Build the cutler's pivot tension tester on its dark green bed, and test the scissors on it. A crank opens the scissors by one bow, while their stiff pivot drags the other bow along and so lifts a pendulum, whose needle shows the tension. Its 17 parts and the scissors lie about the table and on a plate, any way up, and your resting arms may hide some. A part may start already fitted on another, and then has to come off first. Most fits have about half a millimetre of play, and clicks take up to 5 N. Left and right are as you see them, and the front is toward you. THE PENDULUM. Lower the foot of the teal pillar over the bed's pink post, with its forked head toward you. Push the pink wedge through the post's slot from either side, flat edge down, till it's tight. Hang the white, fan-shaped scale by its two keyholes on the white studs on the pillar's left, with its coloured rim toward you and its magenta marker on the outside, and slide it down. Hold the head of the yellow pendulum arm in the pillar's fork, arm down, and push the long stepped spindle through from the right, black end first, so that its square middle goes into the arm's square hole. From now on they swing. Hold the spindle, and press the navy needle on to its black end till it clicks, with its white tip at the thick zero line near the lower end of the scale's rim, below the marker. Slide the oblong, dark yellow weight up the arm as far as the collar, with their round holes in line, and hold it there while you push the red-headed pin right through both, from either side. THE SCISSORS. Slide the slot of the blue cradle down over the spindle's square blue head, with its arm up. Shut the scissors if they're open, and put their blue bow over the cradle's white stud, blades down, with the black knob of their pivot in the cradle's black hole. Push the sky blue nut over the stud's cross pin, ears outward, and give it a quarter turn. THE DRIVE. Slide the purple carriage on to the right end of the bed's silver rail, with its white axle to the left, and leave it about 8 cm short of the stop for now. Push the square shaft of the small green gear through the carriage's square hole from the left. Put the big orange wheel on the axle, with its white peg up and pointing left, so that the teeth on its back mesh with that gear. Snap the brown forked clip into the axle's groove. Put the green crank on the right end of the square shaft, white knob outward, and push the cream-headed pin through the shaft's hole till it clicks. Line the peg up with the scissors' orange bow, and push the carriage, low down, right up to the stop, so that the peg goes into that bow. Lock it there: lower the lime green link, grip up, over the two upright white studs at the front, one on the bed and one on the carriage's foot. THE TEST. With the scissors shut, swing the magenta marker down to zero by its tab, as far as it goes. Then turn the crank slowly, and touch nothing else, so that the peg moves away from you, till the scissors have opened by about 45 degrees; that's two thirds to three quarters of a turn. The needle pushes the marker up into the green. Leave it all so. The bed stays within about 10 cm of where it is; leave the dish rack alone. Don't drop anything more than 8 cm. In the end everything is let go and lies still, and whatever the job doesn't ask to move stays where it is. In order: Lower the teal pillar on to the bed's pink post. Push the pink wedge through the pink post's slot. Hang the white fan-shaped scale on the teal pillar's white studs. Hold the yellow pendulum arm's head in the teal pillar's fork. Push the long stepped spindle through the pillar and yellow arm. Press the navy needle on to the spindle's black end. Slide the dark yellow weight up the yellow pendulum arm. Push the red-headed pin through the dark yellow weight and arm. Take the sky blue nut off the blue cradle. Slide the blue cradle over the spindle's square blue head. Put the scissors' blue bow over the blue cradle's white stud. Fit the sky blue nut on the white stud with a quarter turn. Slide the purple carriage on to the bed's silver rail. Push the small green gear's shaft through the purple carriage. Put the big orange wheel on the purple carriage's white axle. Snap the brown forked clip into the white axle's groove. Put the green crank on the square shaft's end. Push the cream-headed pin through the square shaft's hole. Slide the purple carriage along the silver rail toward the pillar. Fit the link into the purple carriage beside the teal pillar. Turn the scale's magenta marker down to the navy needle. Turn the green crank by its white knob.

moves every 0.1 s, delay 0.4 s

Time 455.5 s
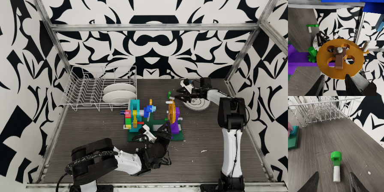C551 R556705424411536528531503595051 L533675352537503593502400502033

R502498502 L493495498
R502499502 L496495499
R502499501 L498497500
R501499501
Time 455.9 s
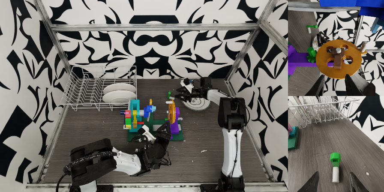C551 R556704424411535529532502595051 L531675351536503593502400502033

hold
hold
hold
R494500505502501500500
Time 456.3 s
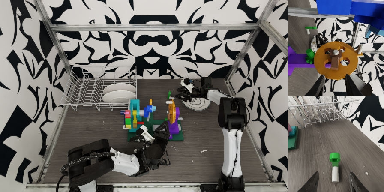C551 R557704425411535529532502595051 L530673351535501594500400501033

R487501510503503500500
R481505510502502500500
R476510508
R472516504
R471520503497498500500
R480522502497499500500
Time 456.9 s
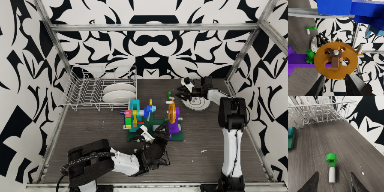C551 R557703427412535532534499594051 L530673351535501594500400501033

R488525501496499500500
R494530498494500500500
R495530498494500500500
R496530498494500499500
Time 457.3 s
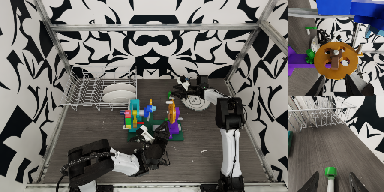C551 R549700429412533533533495594051 L530673351535501594500400501033

R496530497495500499500
R496527497495500499500
R496517497497499500500
R496506497
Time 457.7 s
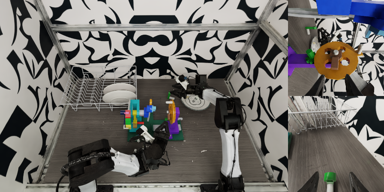C551 R549700429412533533534495594051 L530673351535501594500400501033

R498500498
R499498499
hold
hold
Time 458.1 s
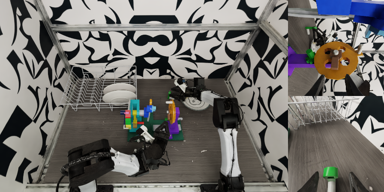C551 R548708429412535532534500594051 L530673351535501594500400501033

hold
hold
hold
hold
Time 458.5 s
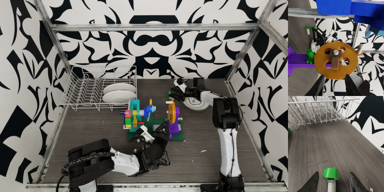C551 R548707429412535532534499594051 L530673351535501594500400501033

hold
R500500499499500500460
R500499499499500500460
R500499499499500500478
R500499499499500500487
R500499499500500500487
R500499499499500500487
hold
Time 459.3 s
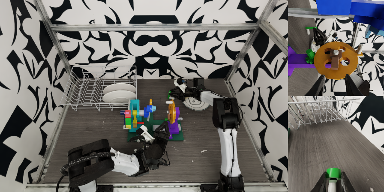C551 R548708429412535532534499594024 L530673351535501594500400501033

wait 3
R500490500 L499500489504501513500
R500480500 L497500478508502526500
R500471501 L498500475512505537500
R500462502 L499501480515506543500
R500462505504500500490 L498503489517507548500
R500464507507500500490 L499506491519508551500
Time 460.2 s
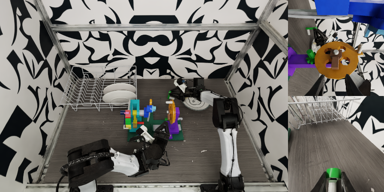C551 R547708429412535531533500594024 L530673350536502593506400499033

R500469507508500500490 L500507493521511554500
R500475506507500500490 L502508494522513556500
R500477507507500500490 L503509497524514556500
R500476507508500500490 L502509500525514556500
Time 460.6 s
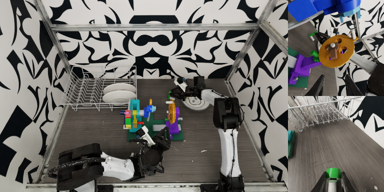C551 R547704427412537529533506594024 L528672344541504591548414483033

R500477507508500500490 L501510503526515555500
R500482506506500500490 L502509503527516554500
R500489505505500500490 L503508504528517553500
R500498503 L503509505528518552500
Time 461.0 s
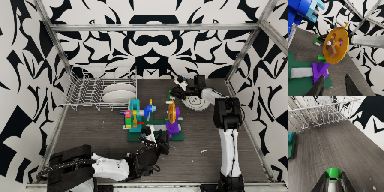C551 R547703427412537529533506594024 L528673342548507588577448463033

R501505500 L504510506529518550500
R501506499 L503510507530519549500
R501506499 L504511508529519545500
R501506499 L504510509529519542500
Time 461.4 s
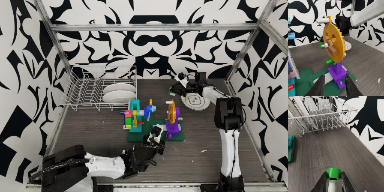C551 R547697429412535531533500594024 L527675344555513583582510444033

R501506499 L505508509527518538500
R501506498 L506509509526518535500
R501506498 L507510511524517531500
R501506499 L509511513523516528500
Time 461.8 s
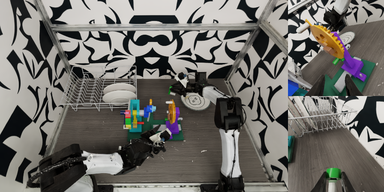C551 R547696429412534532533498594024 L526678348560518578557559443033

R500503500 L511511516521515524500
R500502500 L513507519520514519500
R500502500 L513506523515510512500
R501502500 L513507526510506506500
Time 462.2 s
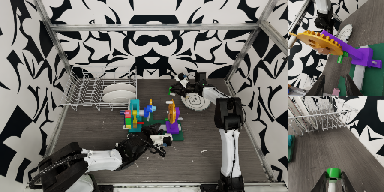C551 R547697429412535531533499594024 L525681352564521574528583452033

R500502500 L512501519507504501500
R500502500 L511494512505503498500
R500502500 L510487506505502495500
R500502500 L509485506504502494500
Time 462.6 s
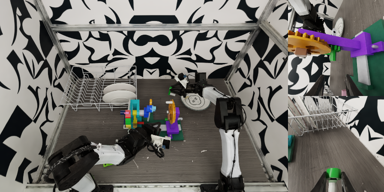C551 R547697429412535531533499594024 L525689357566527570502592462033

R500502500 L508487506503501495500
R500502500 L508489505502501495500
R501502500 L506491505502501496500
R500502500 L504496503
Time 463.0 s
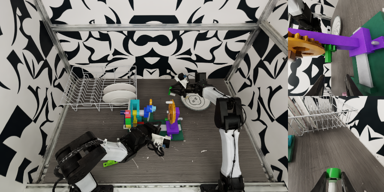C551 R547697429412535531533499594024 L526692360566528570498594465033

R500502500 L501499502
hold
hold
hold
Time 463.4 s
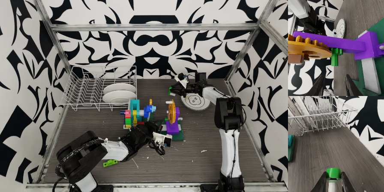C551 R547697429412535531533499594024 L528689361568524569501594467033

hold
hold
hold
hold
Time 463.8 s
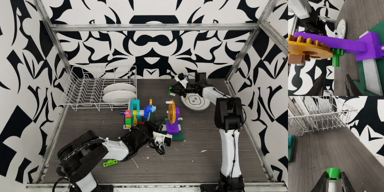C551 R547697429412535531533499594024 L528689361568523569502594467033

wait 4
L505502505
L510504510
L514506514
L515507514
L515506514
L515505514
L510503510
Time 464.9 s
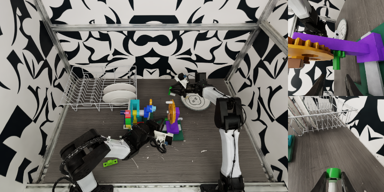C551 R547697429412535531533499594024 L531690364568523569502594467033

L505501504
hold
hold
hold
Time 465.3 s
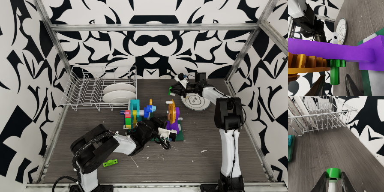C551 R547697429412535531533499594024 L535692368568524569501594466033

L500500499500500500473
L500499499500500500473
L500499499500500500487
L500500499500500500491
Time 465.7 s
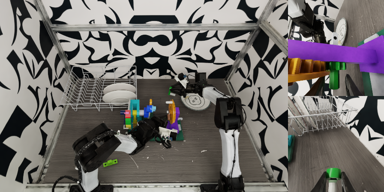C551 R547697429412535531533499594024 L535692369568524569501594466033

L500500499500500500491
L500500499500500500491
hold
hold
